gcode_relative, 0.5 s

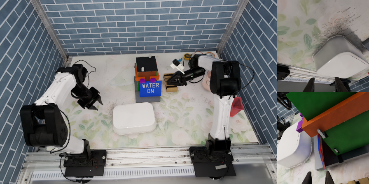R 383 -144 110, -13 92 -36, 88 -7 -48, 19. L 226 243 140, -6 -37 -93, 70 -68 23, 33. Camera -179 35 836, 57 0 -82, -3 -100 -2

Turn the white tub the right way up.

T1 G91 G1 X-29.3 Y-0.5 Z16.9 A-22.7 B29.6 C-22.3 S12.0
T2 G91 G1 X-5.9 Y-11.5 Z-41.0 A1.3 B31.4 C31.2 S14.9
